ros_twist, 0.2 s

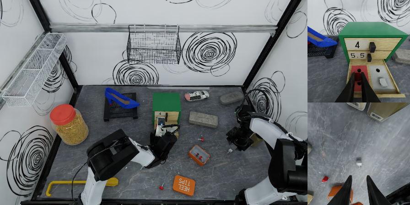R 274 -344 70, 5 -7 -100, -81 -59 0, 34. L 368 16 82, 95 -2 -32, -2 -100 0, 15. Camera -117 58 861, 64 -1 -76, 0 -100 1

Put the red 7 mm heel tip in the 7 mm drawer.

right_twist: {linear: {x: 0.000, y: 0.000, z: 0.000}, angular: {x: 0.00, y: 0.00, z: 0.00}}
right_gripper: {position: 0.034}
left_twist: {linear: {x: -0.007, y: -0.010, z: -0.025}, angular: {x: 0.00, y: 0.00, z: 0.00}}
left_gripper: {position: 0.000}
